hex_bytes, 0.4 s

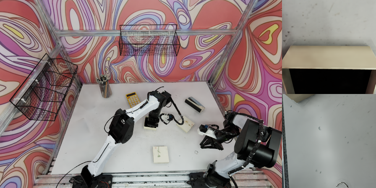R 341 766 278, -68 72 -16, 18 37 91, 16. L 67 786 454, -10 99 6, -17 4 -99, 90. Camera 845, -1 75 66, 100 1 0

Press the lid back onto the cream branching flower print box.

800800800800800800D1F8057F87EF8047FF7FC001
